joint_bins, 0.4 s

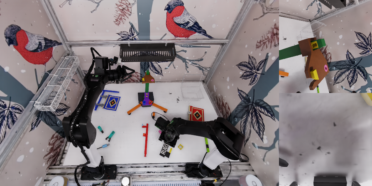R joints 49 94 48 -45 0 78, 166 -114 17, 0 2 -100, -49 -87 -1, 55. L joints -7 102 106 -32 55 -42, 448 108 379, 41 -87 -28, -26 -41 87, 47. Camera -126 65 876, 65 -1 -76, -2 -100 -1

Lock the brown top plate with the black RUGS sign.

128 127 129 126 128 127 42 128 128 128 128 128 128 135
